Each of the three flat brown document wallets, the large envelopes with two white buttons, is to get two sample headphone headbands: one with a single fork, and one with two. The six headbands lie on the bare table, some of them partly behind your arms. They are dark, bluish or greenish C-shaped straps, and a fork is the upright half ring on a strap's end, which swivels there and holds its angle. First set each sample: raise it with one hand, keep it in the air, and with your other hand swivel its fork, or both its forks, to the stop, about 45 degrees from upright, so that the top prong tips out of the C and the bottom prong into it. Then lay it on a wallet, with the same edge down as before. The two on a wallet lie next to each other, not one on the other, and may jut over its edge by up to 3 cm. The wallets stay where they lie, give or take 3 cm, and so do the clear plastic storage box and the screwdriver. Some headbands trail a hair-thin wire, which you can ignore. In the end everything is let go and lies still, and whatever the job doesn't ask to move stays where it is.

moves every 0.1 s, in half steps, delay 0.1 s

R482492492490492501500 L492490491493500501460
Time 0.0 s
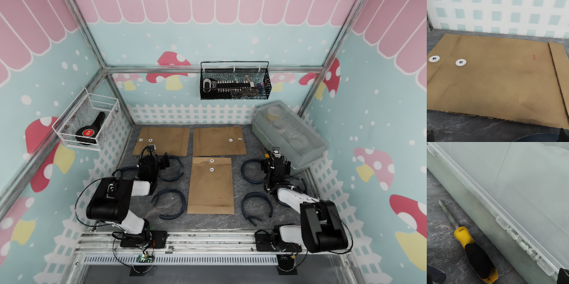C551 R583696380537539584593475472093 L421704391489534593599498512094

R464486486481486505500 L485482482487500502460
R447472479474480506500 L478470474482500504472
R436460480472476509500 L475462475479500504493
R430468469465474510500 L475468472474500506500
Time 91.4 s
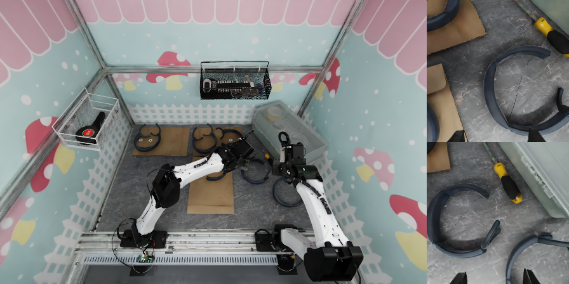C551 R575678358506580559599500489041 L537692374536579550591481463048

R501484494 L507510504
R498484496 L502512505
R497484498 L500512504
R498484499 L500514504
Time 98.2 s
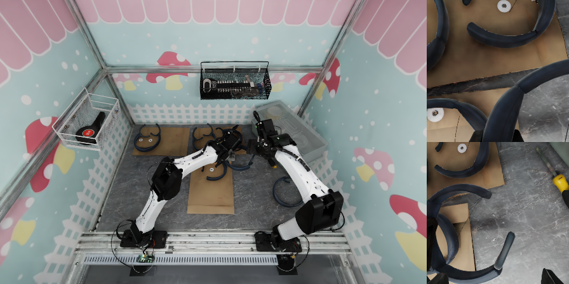C551 R549673379494586550598515486068 L515702393513581557599492489020

R472510514492506502500 L428462501502482504490
R476510509492504502500 L438464499502484504490
R475510511492502502500 L440466496502484504490
R476512509491502500500 L445466496503486502490
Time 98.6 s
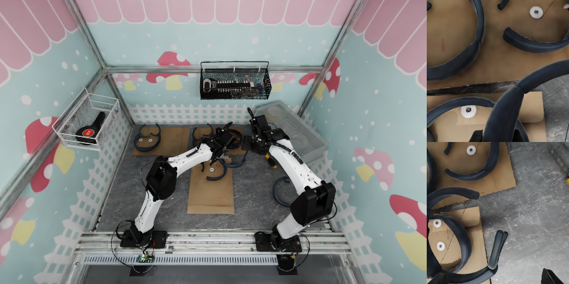C551 R544673382492587548597518483068 L506700394506582557600496496020

R478514506491502500500 L449464496503486502490
R480512503493500501500 L456464496504488500490
R486512501493500501500 L463466497504490500490
R486512501493500501500 L464466495503490499490
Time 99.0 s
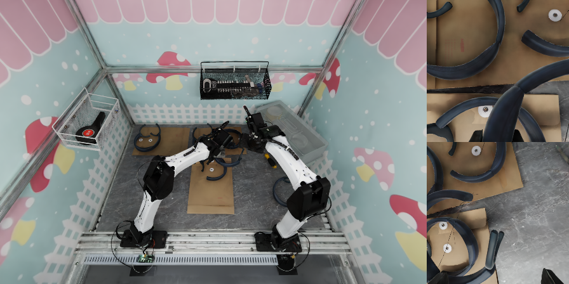C551 R541673385492588547597519482068 L501699395501582557600498501020

R485510503493500501500 L464466495503490499490
R483514502493498501500 L464466495504490500490
R487514499494498499500 L469466494505492498490
R490514497494498499500 L474468492505494498490
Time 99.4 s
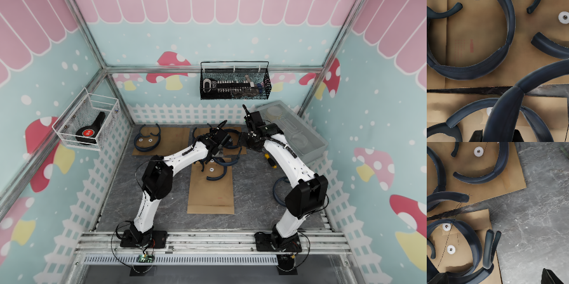C551 R540673386491588546596520481068 L498699395499582557600499503020

R491512495 L481470494504494498490
R494512494 L484468496504494498490
R494512494 L484468496504494498490
R494512494 L486468497506496497490
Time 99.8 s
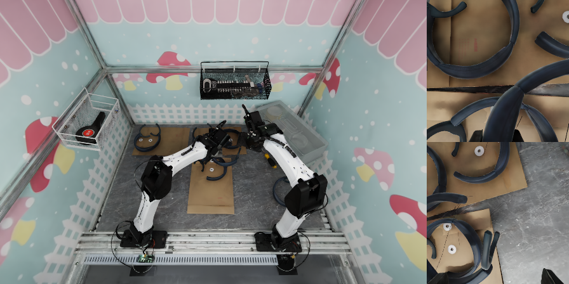C551 R539673386491588546596520481068 L497699395498582557600500504020

R494512494 L488470498506496497490
R497508498 L492476498504498498490
R498504499 L497492501
L500506500
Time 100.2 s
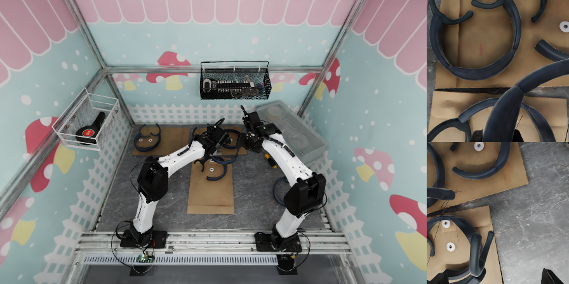C551 R539675385491589544596519481068 L495694394499581559600498505020

L501510498
L501510498
L501510498
L501510498
L501508498
L501508498
L501508498
L502508501
L502508501
L502508501
L503508499
L502506501
L502506501
L502504501
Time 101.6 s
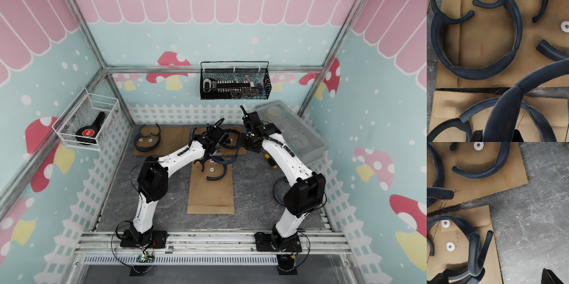C551 R539675385491590544596519481068 L495694394498581559600498506020

hold
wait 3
R494526510
R485554522
R484562523
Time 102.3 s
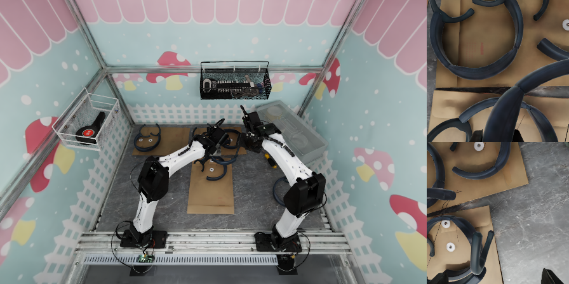C551 R539675385491589544596519481068 L495695394498581558600498506020

R485580531
R487580539
R491564536
R493550528
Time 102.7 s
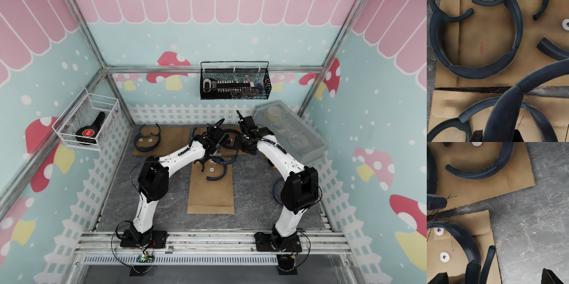C551 R536686390492590542597518481068 L495695394498581558600498506020

R497532521
R516520500
R538518478
R551514455
